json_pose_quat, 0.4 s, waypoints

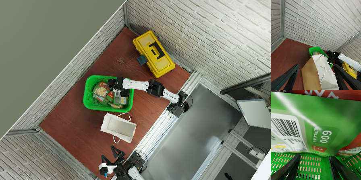R 378 -121 40, -13 -4 -99, 64 -77 -5, 69. L 185 258 393, 95 -23 -21, -11 -87 47, 88. Camera 171 26 1443, 11 -14 -98, -78 -62 0
{"right": {"position": [0.378, -0.121, 0.040], "rotation": [0.002, -0.937, -0.342, 0.069], "gripper": 0.069}, "left": {"position": [0.185, 0.258, 0.393], "rotation": [0.229, 0.770, 0.104, 0.586], "gripper": 0.088}}

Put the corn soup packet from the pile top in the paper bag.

{"right": {"position": [0.373, -0.115, 0.036], "rotation": [0.055, -0.933, -0.345, 0.088]}}
